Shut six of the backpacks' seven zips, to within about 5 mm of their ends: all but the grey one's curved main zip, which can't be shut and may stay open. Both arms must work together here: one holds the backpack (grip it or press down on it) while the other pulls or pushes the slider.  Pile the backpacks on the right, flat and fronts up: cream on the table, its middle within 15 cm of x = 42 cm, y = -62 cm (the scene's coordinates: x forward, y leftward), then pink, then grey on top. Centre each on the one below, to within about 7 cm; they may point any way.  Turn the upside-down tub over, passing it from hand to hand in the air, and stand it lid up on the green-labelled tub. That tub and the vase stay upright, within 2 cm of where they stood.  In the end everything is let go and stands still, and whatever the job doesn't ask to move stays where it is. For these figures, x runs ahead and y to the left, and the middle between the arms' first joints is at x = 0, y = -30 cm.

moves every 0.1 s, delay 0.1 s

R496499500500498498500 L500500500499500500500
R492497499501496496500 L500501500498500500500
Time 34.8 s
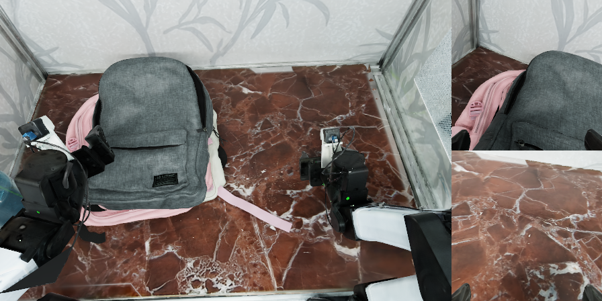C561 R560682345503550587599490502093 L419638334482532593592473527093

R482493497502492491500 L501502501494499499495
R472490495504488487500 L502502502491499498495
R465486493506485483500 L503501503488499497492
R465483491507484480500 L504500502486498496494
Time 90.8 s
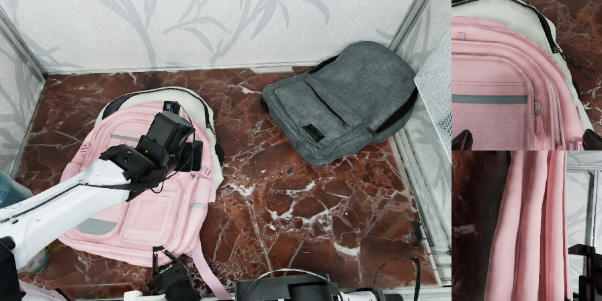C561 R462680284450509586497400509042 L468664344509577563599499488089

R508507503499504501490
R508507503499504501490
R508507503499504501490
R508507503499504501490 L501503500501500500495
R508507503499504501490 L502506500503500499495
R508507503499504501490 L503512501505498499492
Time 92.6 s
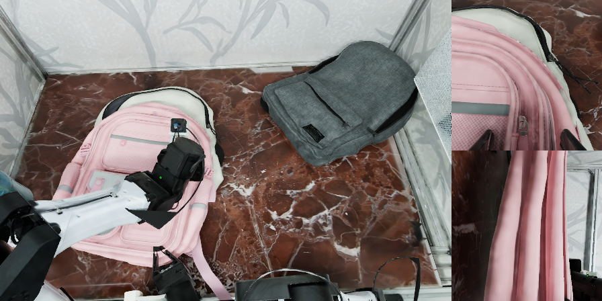C561 R462680284451509587497400509042 L473675346509563577600494493051

R507507503499503501490 L495515495500499501492
R507506503499503501490 L495512495499499501492
R507507503499503501490 L495512495498500501492
R507507503499503501490 L495512494497500502492
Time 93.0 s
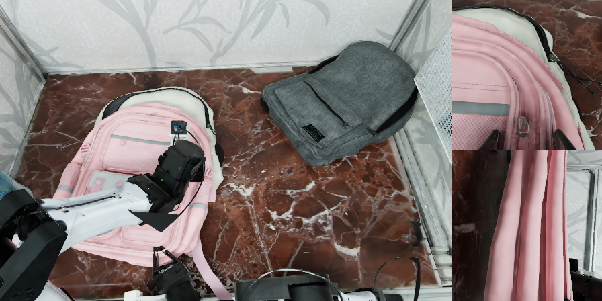C561 R462680284451509587497400509042 L473676346509561578600494494039

R507506503499503501490 L495512494497500502492
R507507503499503501490 L495512494497500502492
R507507503500503501490 L495511494498500502492
R507507503500503501490 L495511494498500502492
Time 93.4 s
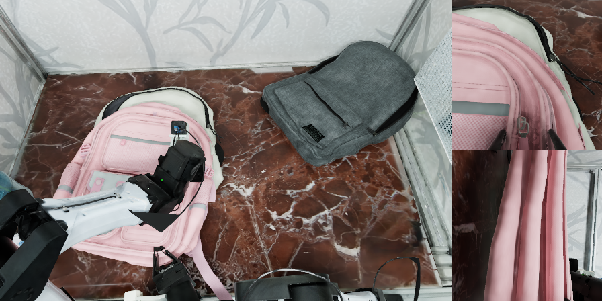C561 R462680284451509587498400509042 L472676346508561579600494494028

R507506503499503501490 L496510494497501502492
R506506503499503501490 L497510494497501502492
R506506503500503501490 L498509495496501502492
R506506503500503501490 L499508495496501501492
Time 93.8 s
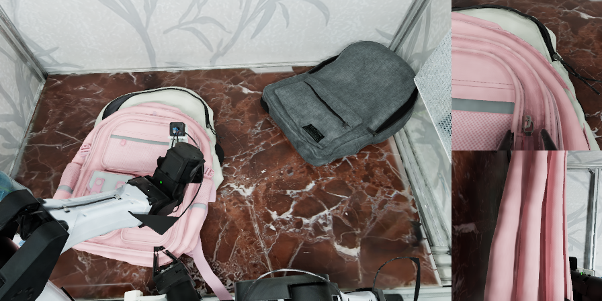C561 R463680284451509587498400510042 L472676346507560579600494495017

R506506503500503501490 L499508495496502501493
R506505503 L499507496497501502494
R506505503 L498507496497501502495
R506505503 L497506496497500502495
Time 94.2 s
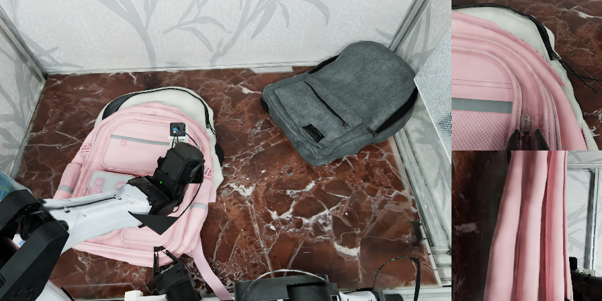C561 R463681284451509587498400509042 L472677346508561579600493494010

R506505503 L498506497498500502495
R506505503 L497506497498500502495
R506505503 L497505497498500502506
R506505503 L497505497
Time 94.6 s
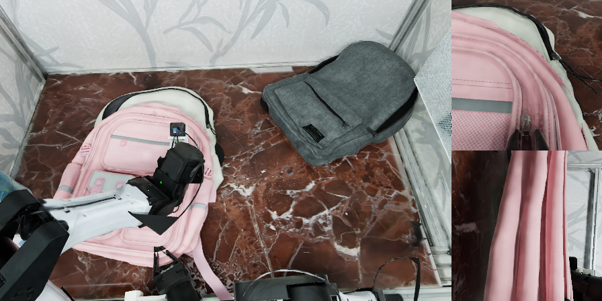C561 R463681284451509587498400509042 L472677346508561579600493494010

R506505503 L497505497
R506505503 L497505497
R506504503 L497505497
R506504503 L497505497
R505504503 L497505497
R505504503 L498505497
R506504503 L498505497
R506504503 L498505497
R505504503 L498505497
R505504503 L498505497
R505504503 L498505497
R505504503 L498504497490501502500
R505504503 L498503496483501503500
R505504503 L498502495476502503500
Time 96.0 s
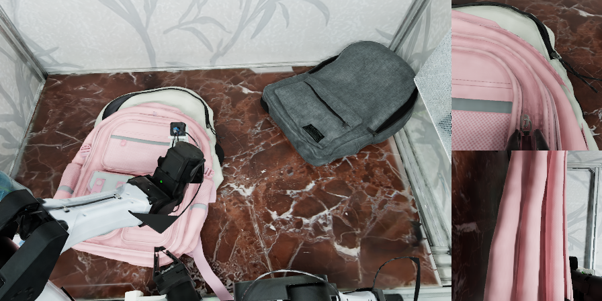C561 R463681284452509587498400509042 L472677346508565575600494495010

R505504503 L499502494474502503500
R505504503 L499501494473502502500
R505504503 L499501494473502502500
R505504503 L499500493473502501500
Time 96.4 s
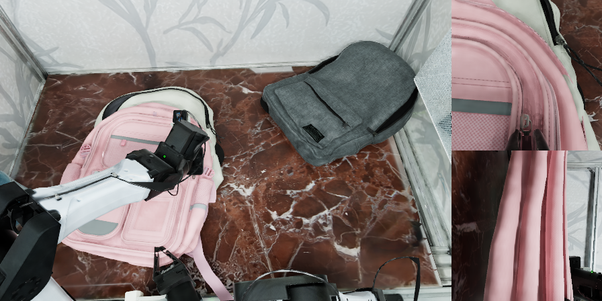C561 R463681284452509587498400510042 L472676347507582556600495495010

R505504503 L499499493473502501500
R505504503 L499499493473502501500
R505504503 L499498493473501501500
R505504503 L499498493473501501500
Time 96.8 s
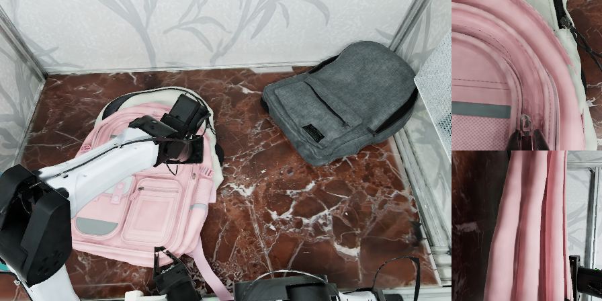C561 R463681284452509587498400510042 L472676347506594533600495495010

R505504503 L499497493473501501500
R505504503 L499496493473501500500
R505504503 L499496493473501500500
R505504503 L499495493473501500500
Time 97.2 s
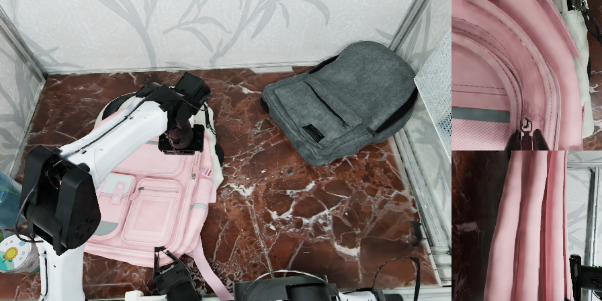C561 R463681284452509587498400510042 L472677348505600506600496496010

R505504503 L499494493473501500500
R505504503 L499495493481501500521
R505504503 L499495492489500499521
R504504503 L498492491495501499514
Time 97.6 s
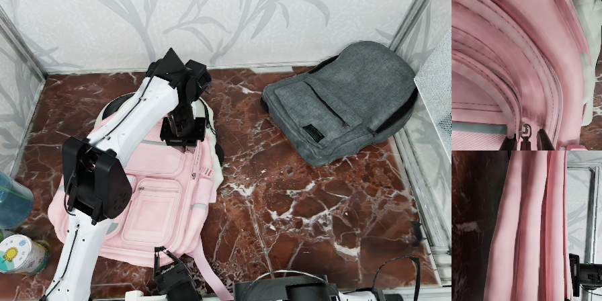C561 R463681284452509587498400510042 L473679348506599484600494497029

R504503503 L495488494
R504503503 L496489497
R504503503 L497489501
R504503503 L499489505505504500500
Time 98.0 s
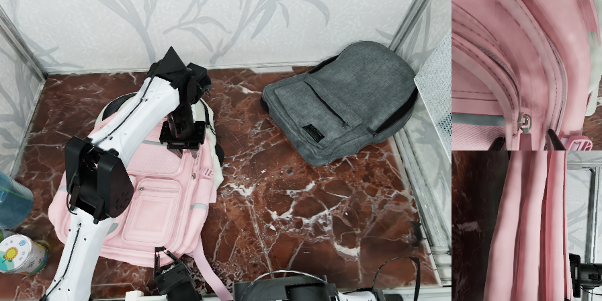C561 R463681284452509587498400510042 L472679345504598479600495497030

R504503503 L500490507507509500500
R504503503 L500490507509516500500
R504503503 L500489508511521500500
R504503503 L501488510514524500500
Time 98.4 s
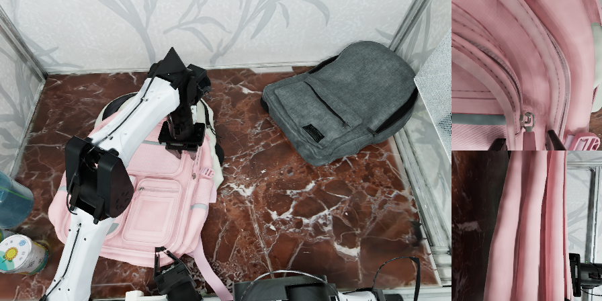C561 R463681284452509587498400510042 L471679344501597478599495486030

R504503503 L503488513516526500500
R504503503 L506488519519527499505
R504502503 L510488525521528496505
R504503503 L512489530523528495500
